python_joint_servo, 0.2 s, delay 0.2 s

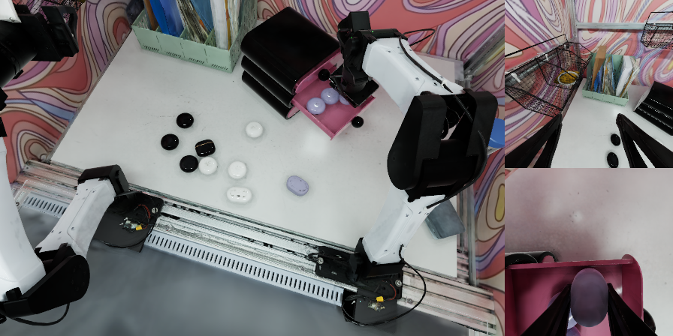R joints 21 114 92 -53 16 53, 427 -190 100, 35 -17 -92, -56 -83 -6, 41. L joints 26 35 68 -50 11 3, 198 362 387, 93 23 -27, 24 -97 0, 72. Camera -96 -66 696, 38 10 -92, 28 -96 0
right.servo_j([0.372, 1.982, 1.606, -0.923, 0.284, 0.931])
right.gripper.move(0.041)
left.servo_j([0.453, 0.612, 1.194, -0.868, 0.200, 0.056])
left.gripper.move(0.072)

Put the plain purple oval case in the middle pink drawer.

right.gripper.move(0.056)
